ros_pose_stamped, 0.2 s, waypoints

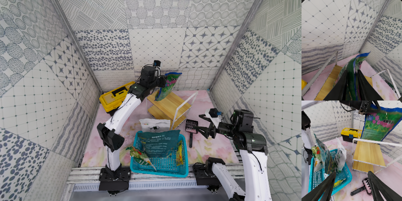R 183 -191 345, 54 75 -39, 81 -58 2, 73. L 459 -29 426, 74 -62 -28, -56 -79 27, 25. Camera -107 66 894, 63 -1 -78, -3 -100 -1
right_pose: {position: {x: 0.1826, y: -0.1907, z: 0.3448}, orientation: {x: -0.739, y: -0.384, z: -0.496, w: 0.247}}
right_gripper: {position: 0.0730}
left_pose: {position: {x: 0.4593, y: -0.0289, z: 0.4262}, orientation: {x: 0.782, y: -0.164, z: 0.531, w: 0.283}}
left_gripper: {position: 0.0253}

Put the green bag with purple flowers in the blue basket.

right_pose: {position: {x: 0.1828, y: -0.1905, z: 0.3449}, orientation: {x: -0.739, y: -0.384, z: -0.495, w: 0.247}}
right_gripper: {position: 0.0739}
left_pose: {position: {x: 0.4620, y: -0.0235, z: 0.4517}, orientation: {x: 0.758, y: -0.155, z: 0.564, w: 0.289}}
left_gripper: {position: 0.0000}
